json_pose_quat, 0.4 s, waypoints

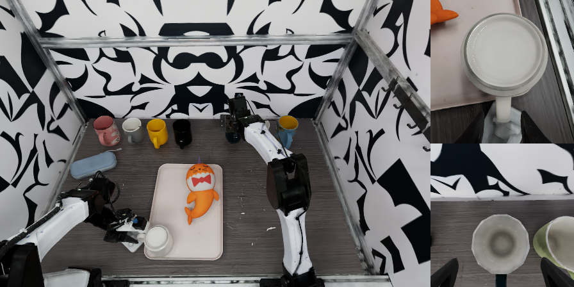R 587 -157 148, 72 2 -70, 1 -100 -1, 93. L 160 192 65, -11 -55 -83, -98 19 0, 44. Camera -118 -64 897, 62 -1 -78, -1 -100 0
{"right": {"position": [0.587, -0.157, 0.148], "rotation": [0.008, -0.921, -0.004, -0.390], "gripper": 0.093}, "left": {"position": [0.160, 0.192, 0.065], "rotation": [0.229, 0.609, -0.736, 0.186], "gripper": 0.044}}

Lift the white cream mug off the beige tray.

{"right": {"position": [0.578, -0.158, 0.170], "rotation": [0.000, -0.920, -0.002, -0.391], "gripper": 0.094}, "left": {"position": [0.158, 0.189, 0.048], "rotation": [0.229, 0.609, -0.736, 0.189]}}
